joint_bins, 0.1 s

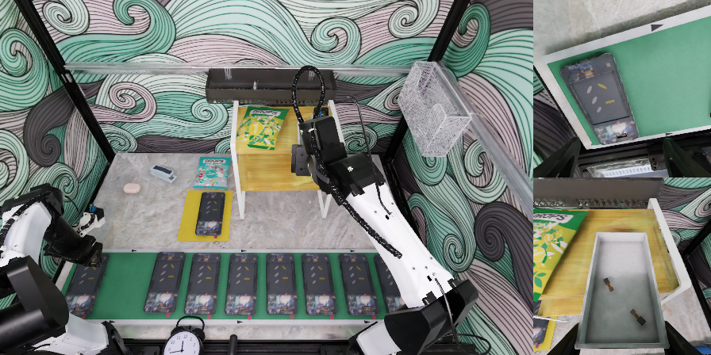R joints 27 87 99 -53 24 17, 387 -181 366, 82 -3 -57, -3 -100 2, 74. L joints 29 86 68 -74 0 43, 219 419 137, -1 -1 -100, -26 -96 1, 75. Camera -130 -60 887, 65 -1 -76, 0 -100 1

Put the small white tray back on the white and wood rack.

126 131 127 133 126 127 89 128 128 128 128 128 128 210
